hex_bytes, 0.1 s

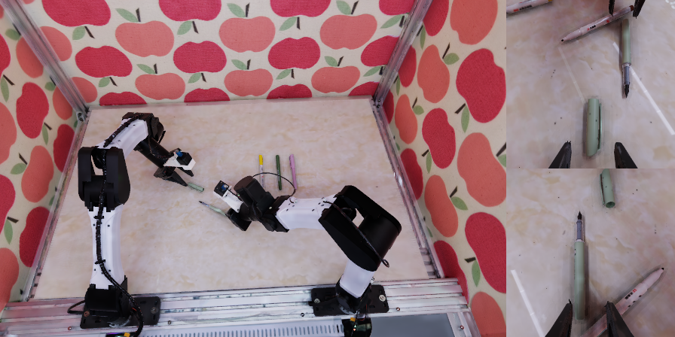R -73 877 404, -57 74 35, 51 -1 86, 30. L -219 868 513, 65 70 -29, -39 -2 -92, 36. Camera 913, -1 84 54, 100 1 0

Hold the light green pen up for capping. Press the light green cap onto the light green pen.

7FB8037FF800800800B4E8008008008008008009C1
